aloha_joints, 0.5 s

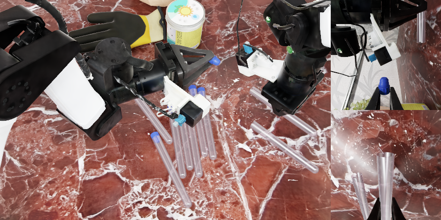R joints 19 99 60 -51 0 -29, 273 -215 46, 0 -1 -100, 73 -68 0, 14. L joints -38 125 45 78 29 91, 336 -67 116, 38 -92 -2, -2 1 -100, 14. Camera -121 11 708, 51 -1 -86, 0 -100 0
[-0.668, 2.176, 0.784, 1.368, 0.499, 1.581, 0.15, 0.333, 1.727, 1.041, -0.895, 0.003, -0.498, 0.15]

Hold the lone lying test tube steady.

[-0.668, 2.176, 0.784, 1.368, 0.499, 1.581, 0.00, 0.441, 1.660, 1.227, -1.143, 0.000, -0.396, 0.00]
